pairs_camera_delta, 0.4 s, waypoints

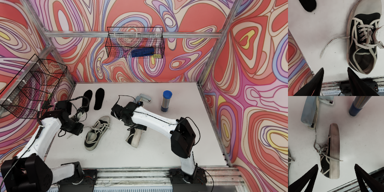R -30 162 792, 21 28 94, 95 18 -27, 82. L -407 204 802, -7 47 88, 95 29 -8, 55. Camera 873, 0 -63 -78

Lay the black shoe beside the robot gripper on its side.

R: position x=+0 y=+0 z=+0 rotation rx=-0.1 ry=+0.0 rz=-0.1 grip=-1 | L: position x=+36 y=+14 z=-22 rotation rx=+4.3 ry=+1.9 rz=-11.5 grip=+1
